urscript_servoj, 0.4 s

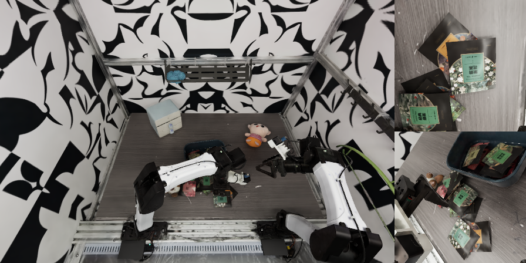R joints -13 63 61 -79 -56 -36, 203 -208 247, 28 78 -56, 57 -60 -56, 87. L joints -63 107 94 -68 5 32, 161 -45 141, -1 -16 -99, -100 8 0, 86. Camera -124 71 883, 63 -1 -78, -1 -100 0
servoj([-0.2339, 1.0913, 1.0688, -1.3790, -0.9787, -0.6303]) # right
rq_move(4) # right
servoj([-1.1013, 1.8737, 1.6492, -1.1922, 0.0861, 0.5537]) # left
rq_move(4) # left

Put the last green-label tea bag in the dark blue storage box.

servoj([-0.2315, 1.0941, 1.0818, -1.3715, -0.9762, -0.6369]) # right
rq_move(0) # right
servoj([-1.1681, 1.8549, 1.5934, -1.1822, 0.0580, 0.4182]) # left
rq_move(0) # left
